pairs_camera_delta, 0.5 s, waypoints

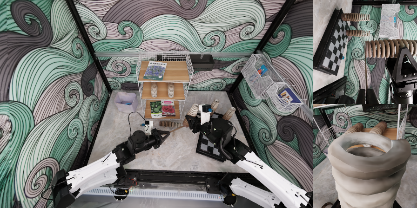R 185 61 677, -46 -52 72, 89 -21 41, 47. L 60 158 680, 87 -27 42, 13 -68 -72, 3. Camera 897, -2 -62 -79

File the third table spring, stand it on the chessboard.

R: position x=+2 y=+0 z=+1 rotation rx=+0.0 ry=+0.7 rz=+0.0 grip=-26 | L: position x=+62 y=-26 z=+30 rotation rx=-0.6 ry=-0.6 rz=+0.1 grip=-3
